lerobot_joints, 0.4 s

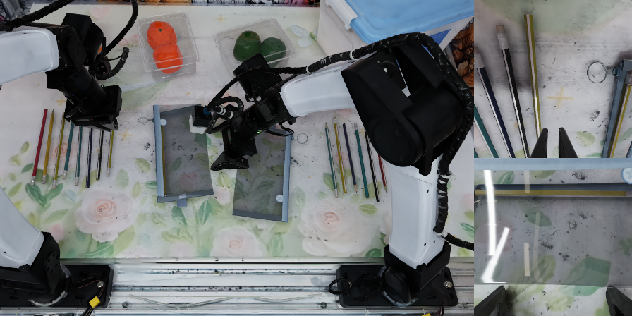R joints 36 119 66 -13 -39 -54, 286 28 14, -9 69 -72, 99 14 0, 90. L joints -7 102 65 -50 7 -10, 316 243 53, 5 -13 -99, 4 -99 13, 11. Camera -119 -8 704, 48 -2 -88, 0 -100 2
{"right_j1.pos": 35.8, "right_j2.pos": 119.1, "right_j3.pos": 65.8, "right_j4.pos": -12.6, "right_j5.pos": -38.6, "right_j6.pos": -53.6, "right_grip.pos": 96, "left_j1.pos": -6.9, "left_j2.pos": 101.8, "left_j3.pos": 65.3, "left_j4.pos": -50.3, "left_j5.pos": 7.4, "left_j6.pos": -10.3, "left_grip.pos": 11}

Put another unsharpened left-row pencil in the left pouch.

{"right_j1.pos": 35.8, "right_j2.pos": 119.1, "right_j3.pos": 65.8, "right_j4.pos": -12.6, "right_j5.pos": -38.6, "right_j6.pos": -53.6, "right_grip.pos": 95, "left_j1.pos": -8.3, "left_j2.pos": 106.3, "left_j3.pos": 68.5, "left_j4.pos": -52.4, "left_j5.pos": 0.5, "left_j6.pos": -11.7, "left_grip.pos": 11}
